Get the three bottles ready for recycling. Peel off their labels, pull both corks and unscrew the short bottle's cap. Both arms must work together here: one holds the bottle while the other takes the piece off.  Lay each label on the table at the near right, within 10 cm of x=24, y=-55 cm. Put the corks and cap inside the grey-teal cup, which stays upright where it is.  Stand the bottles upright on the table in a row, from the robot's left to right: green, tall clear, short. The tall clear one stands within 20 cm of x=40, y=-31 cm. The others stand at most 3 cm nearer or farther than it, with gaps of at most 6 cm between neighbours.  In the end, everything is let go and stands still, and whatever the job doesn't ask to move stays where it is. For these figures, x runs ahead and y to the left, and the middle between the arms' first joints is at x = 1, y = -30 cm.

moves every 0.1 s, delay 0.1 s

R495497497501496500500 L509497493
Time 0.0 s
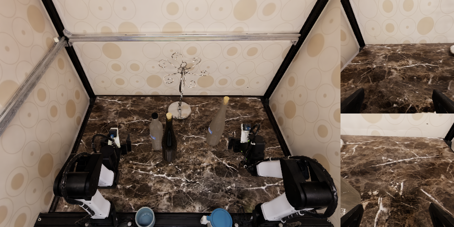C551 R593709379501544590600496501095 L438701376495522598600507504095

R491493495502493500500 L518494487
R485489492504488500472 L528490479
R481483491506485501472 L530488475
R479481491507483501485 L528491473500496499500
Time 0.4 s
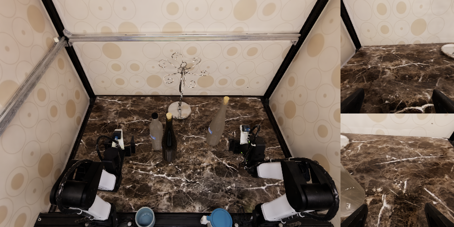C551 R590709377495544590600497507075 L445698372499520598600507500095

R483484494506487501500 L515498480499494499500
R482485493506486501460 L513502480498493500500
R481484492507485501460 L516501479497493500500
R479482491508483501465 L524496474498494500500
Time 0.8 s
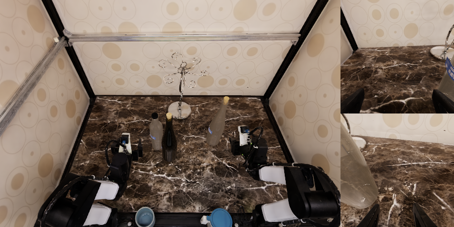C551 R585706375483541590598498520039 L455695365499519598600507500095

R483482494507486501485 L515496480499494499500
R482482494508485501487 L511499481498492500500
R481482492508484502494 L514500481498491501500
R479482489508483502500 L525494477500493500500
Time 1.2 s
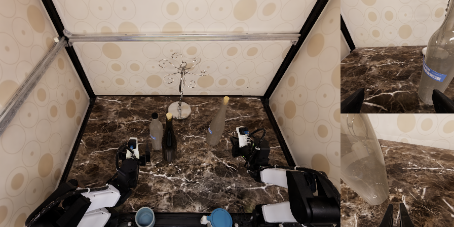C551 R581703373470537588595499532009 L464693358499519598600507499095

R482483492508486502500 L516491485501492499500
R481483492508485502500 L513489486502490499500
R481484491508484502500 L516490485502490499500
R479484489508483502500 L527489480502492499500
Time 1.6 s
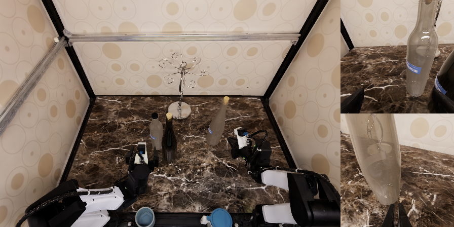C551 R576701370458533585590500545007 L474691352498518598600507501095

R482485491507486502500 L518493486502493500500
R482485490508486502500 L516494488502491500500
R481485489508484503500 L519495488503491500500
R478484487508482503500 L531492485504492499500
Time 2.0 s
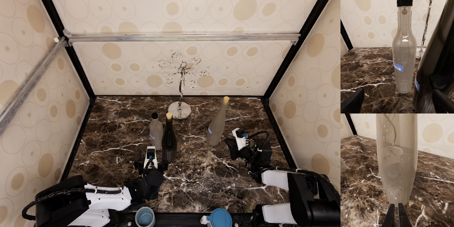C551 R571699368447529580583500556007 L483689346496516599600506503095

R483487490507486503500 L522493488504493499500
R483489490506486503500 L518496495505491499500
R483490490506486503500 L516500500506491499500
R483493490505486503500 L521500502506492499500
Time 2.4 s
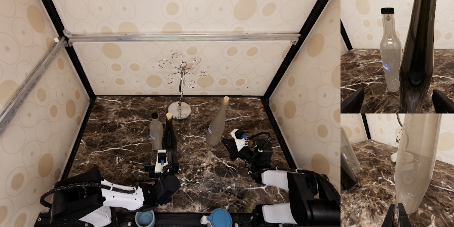C551 R566696365436523573575500566007 L493687343493512599600505507095

R484493491505487503500 L521496501507494497500
R487493492505489502500 L516492501506495496500
R489492493505490502500 L512493503506495497500
R490493494505492501500 L509494505505495498500
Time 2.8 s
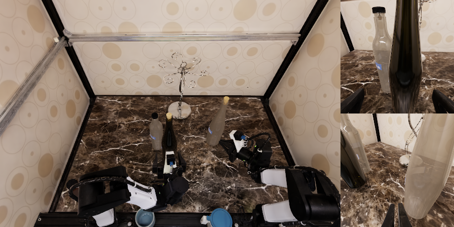C551 R563695363428520567569501573007 L500689344488507599599504511095

R491494495504493501500 L508497506504496498500
R492495496503493501500 L506496507504497498500
R492495496503493501500 L506496507504497498500
R492496496503493501500 L505498507504497499500
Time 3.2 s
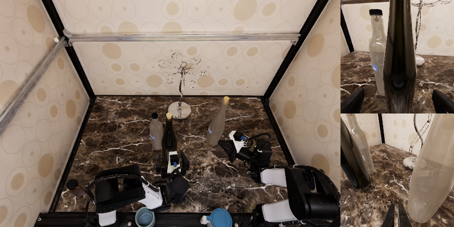C551 R561695362425518564565501576007 L503689345487504599599503513095

R493494497504494501500 L503497507503497499500
R494494499504496501500 L501495505502497499500
R495494499503497500500 L500495503
R495495499503497500500 L500498503
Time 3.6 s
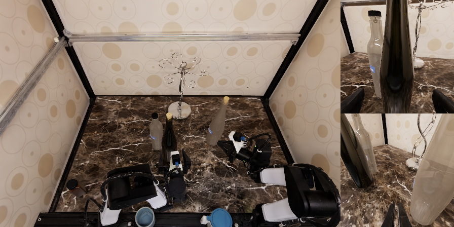C551 R560695362423516562563500578007 L504689346484501599599500516095

R495495499502497500500 L499501502
R495495499502497500500 L500502502
R496496500502497500500 L500503502
R498496501 L500502502
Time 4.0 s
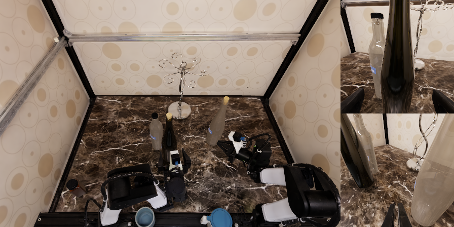C551 R560695361422516561562500579007 L504688346483501599599500517095

R499496501 L500502502
R499498501
hold
hold
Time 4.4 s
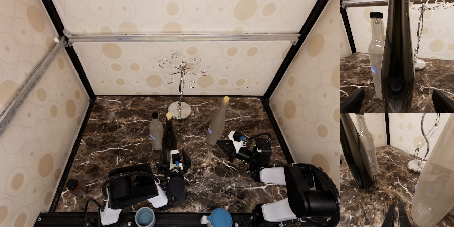C551 R559694361421515560560499580007 L504689346483501598598501517095

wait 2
L497501513
L494501524
L496500523
L500499522500503498500
L504498520501505498500
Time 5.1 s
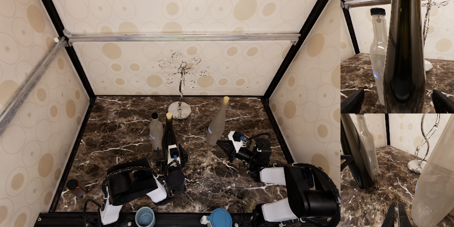C551 R559693361421515560560499580007 L500690353479501598598504521095

L504497520501505497500
L502497519501504497500
L504499515500504498500
L505499509500504498500
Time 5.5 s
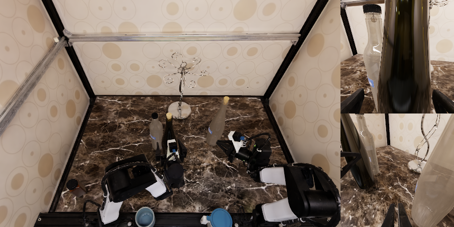C551 R559694361421515560560499580007 L500689359480501598598503520095

L505499508500504498500
L504498508501503497500
L503498509501503497500
L502498509501502497500
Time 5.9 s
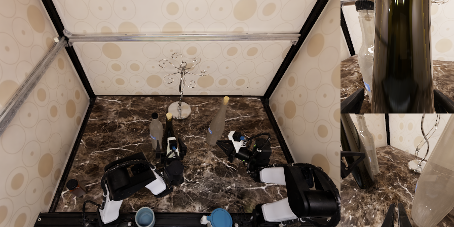C551 R559694361421515560560499580007 L500689362481501598598504519095

L502499509501502498500
L503499507501502498500
L504499504501503498500
L504499501501503498500
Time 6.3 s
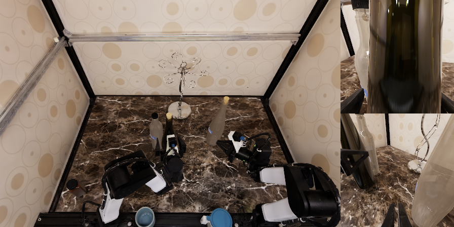C551 R559694361421515560560499580007 L499689365481501598598503519095

L504499500501503498500
L503499500501502498500
L503499500501502498500
L502498500
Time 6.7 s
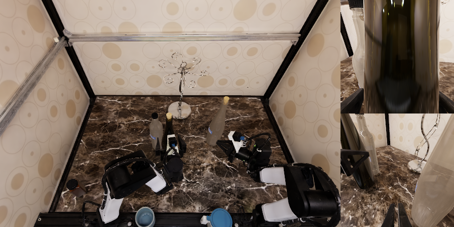C551 R559694361421515560560499580007 L500690365482501598598503518095

L502498500
hold
hold
hold
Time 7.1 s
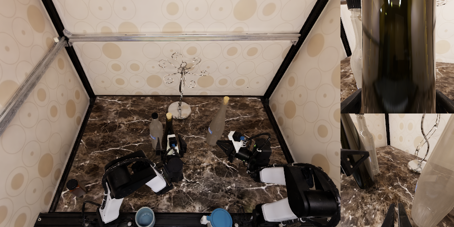C551 R559694361421515560560499580007 L501689365483501599599502517095

hold
hold
L499500499500500499460
L499500499500500499460
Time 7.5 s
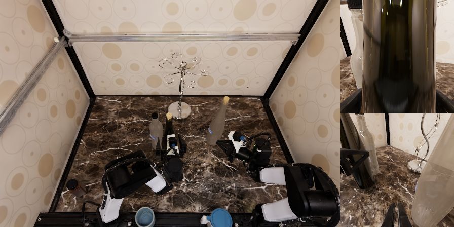C551 R559694361421515560560499580007 L501689365483501599599501517085

L500500499499500500460
L500500500499500500460
L499500500499500500460
L499500500500500500460
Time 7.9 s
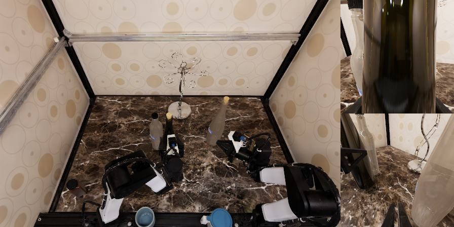C551 R559694361421515560560499580007 L501689365483501599599501517069

hold
hold
L500493500501500499490
L501486500501500497490
L501472500502500496490
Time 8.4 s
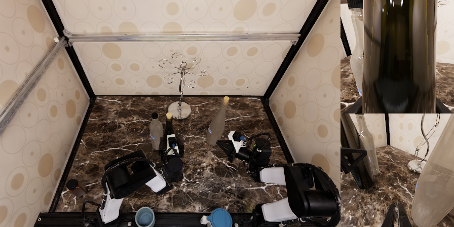C551 R559694361421515560560499580007 L501689365483501599599501517069

L502459500503500496490
R496498498501497501500 L508452491504503495490
R492497495501493502500 L514449483505507493490
R483494491502486504500 L522458473505512493490
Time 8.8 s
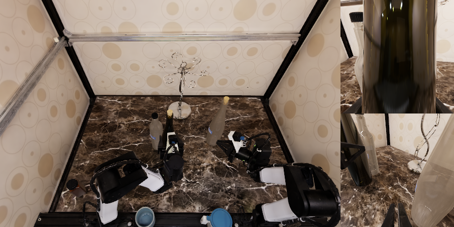C551 R559694361421515559560499580007 L500684364484503599599504516069

R476490486503480506500 L528470465504517494490
R478490486503482506500 L522481472503514496490
R474487482503480507500 L520484473503516496490
R469485479503477507500 L520481473503518494490
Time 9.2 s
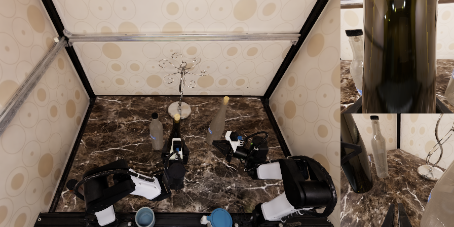C551 R553692360413510548548499588007 L508681354500504600600506500069

R475487482502481506500 L515477480504514492490
R476488484501484505500 L515474482504513491490
R478490485500488504500 L514474487504511490490
R476491486500488504500 L512476486504511491490
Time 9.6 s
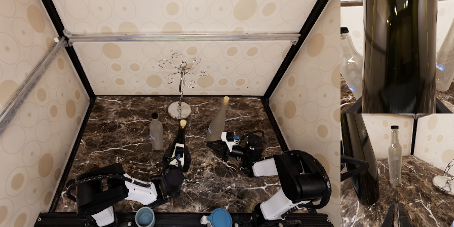C551 R545689356405504532532498595007 L512682348514506599599508485069

R479493488499490504500 L511476487504510491490
R485495491499492503500 L510475490504508491490
R488496494499495502500 L508474492505506490490
R490496496499496501500 L507472493505505489490
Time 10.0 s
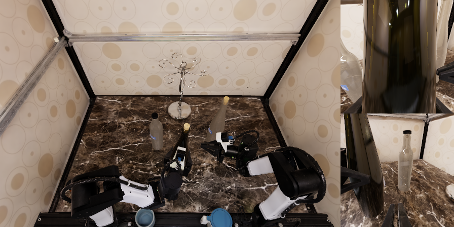C551 R538687353403501523523498597007 L514683345524508597597509476069

R490498497498497501500 L506472493505505489490
R491500498498498501500 L505470494505504489490
R491502499497499501500 L505469494505504488490
R492501499 L505470494505504488490
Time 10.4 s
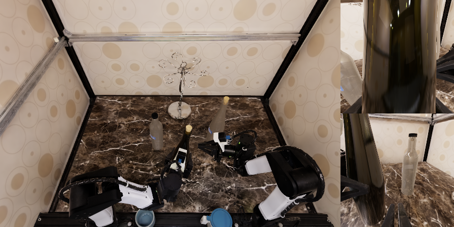C551 R534686352402500519519497598007 L516683343529509595595510470069

R495500501 L504471496505503489490
R498500502 L504471497505501489490
R500501502 L503470498505500488490
L503469498505500488490
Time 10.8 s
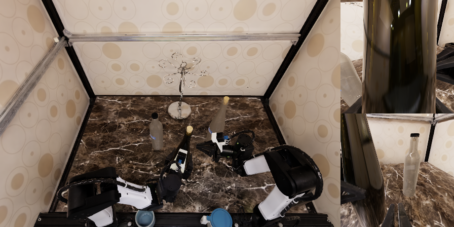C551 R533686352402499518518498598007 L516683342531510594594510468069

L502469499505500488490
L502469499506500488490
L502470499505500488490
L502475500505500490490
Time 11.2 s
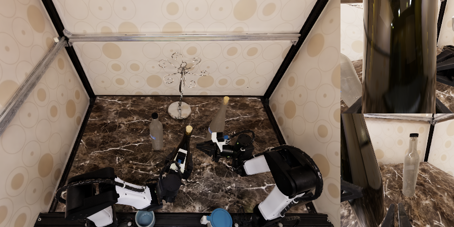C551 R533686352402499519519498598007 L516682342532508594594508467069

L502479501504499492490
L501484501503499493490
L501488501502499495490
L501493501501500497490
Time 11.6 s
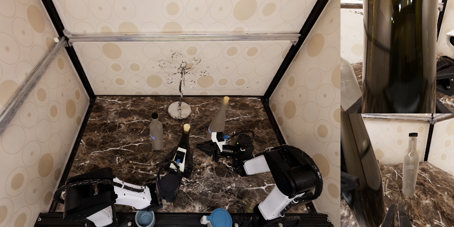C551 R533686352402499519519499598007 L517677342532503595595503468069

L501497500
hold
hold
hold
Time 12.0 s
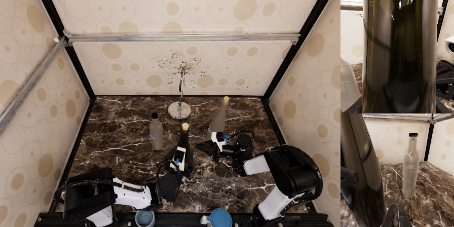C551 R533686352402499519519499598007 L517676342532502595595501468069

R494502496500494500500
R488503492499488500500
R482503489500483500500
R480500486501479500500
R484499488501484500500
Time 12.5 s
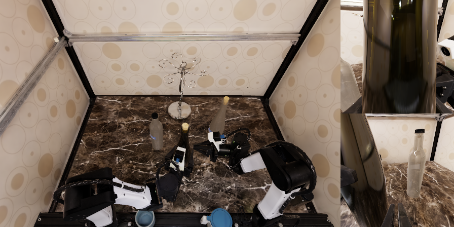C551 R529687351400500510510501600007 L517675342532502595595501468069

R489500490500489500500
R491500492500494500500
R490500495500496500500
R488499497
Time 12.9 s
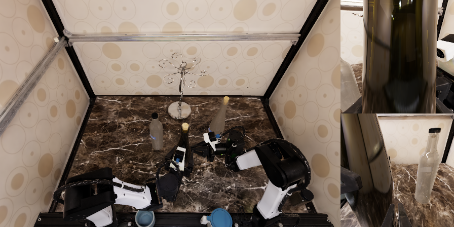C551 R524688349400500500500501600007 L517675342532502595595501468069

R488499500
R488499501
R488499502
R488499501500498500500
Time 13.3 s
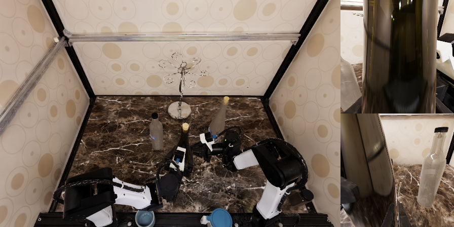C551 R521688349400500498498500600007 L516676342531502595595502469069

R489500499500496501500
R492501498499496500500
R495500497500497500500
R498498496500497500494
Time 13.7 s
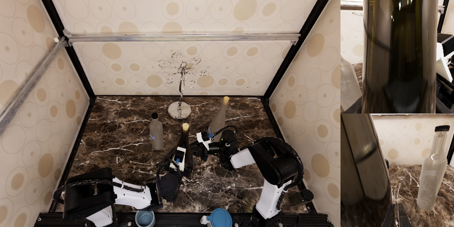C551 R518688350400499498498500600007 L516676342531503595595502469069

R498498496500497500494
R499498498
R499498498
R499499498
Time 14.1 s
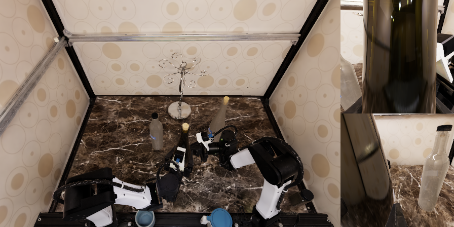C551 R518688349400499496496501600000 L516676342531503595595502469069

R497499501
R495501504
R492503509502499501500
R490505512502499502500
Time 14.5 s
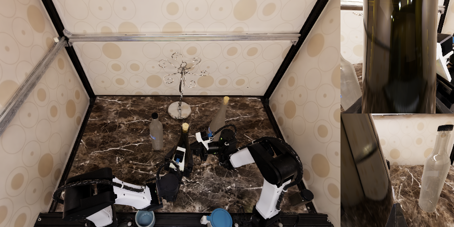C551 R517688350400499495495501600000 L516676342531502595595502469069

R490506514
R492505513 L498500501
R493502512 L497500501
R497500508 L497500501
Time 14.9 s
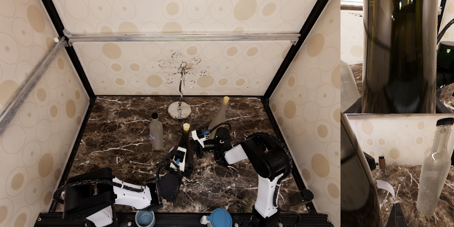C551 R513690354400499493493500600000 L517676341533502594594502467069

R498501508501501502500 L497501501
R498502508 L497500501
R496503509 L498501501
R496503509 L498501501
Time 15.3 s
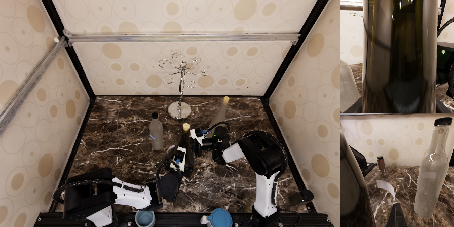C551 R512691356400498493493500600000 L517676341533502594594501467069

R496502508501500501500
R498501506
R500501504
R501501502
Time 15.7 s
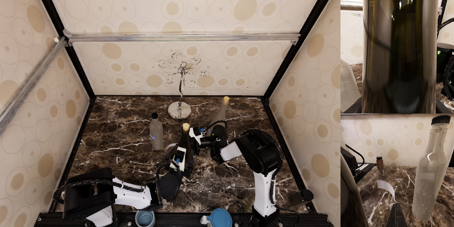C551 R510691358400497492492499600000 L517676342533502595595501467069

R501501502
R501501502
R501501502
R501501502
hold
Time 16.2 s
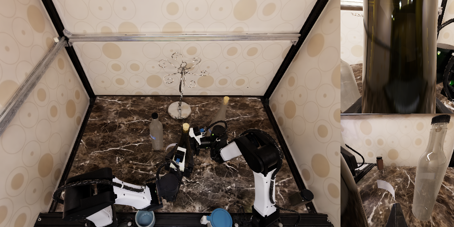C551 R510692358400497492492499600000 L517676342532502595595501468069

hold
hold
hold
R513500503
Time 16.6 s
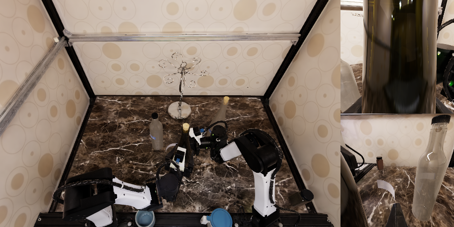C551 R510692358400497492492499600000 L517676342532502595595501468069

R525501504
R538503504500502499500
R545506501499504497500
R544506496499504497500
R542504490502507495500
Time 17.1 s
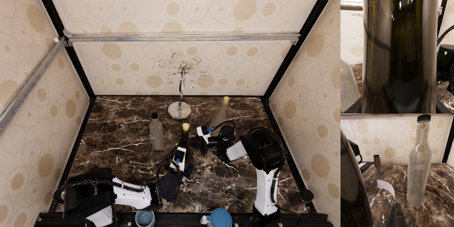C551 R521694361400498497497502600000 L517676342532502595595501468069

R541504488503510492500
R535506487503510492500
R535511488502512490500
R537520488499515489500
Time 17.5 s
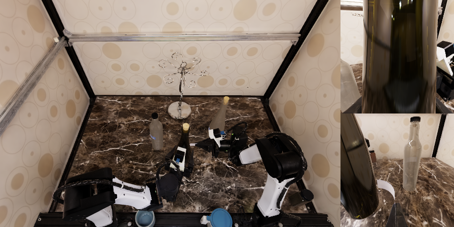C551 R534694358400504508508499600000 L517676342532502595595501468069

R535521488497514489500
R536520488497515489500
R538520488497516489500
R535520486497515490500
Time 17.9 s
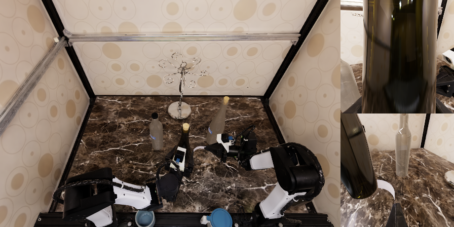C551 R545698356404513524524499597000 L517676342532502595595501468069

R536520486496515489500
R537521486495515489500
R534519486495514490500
R535521484494514490500
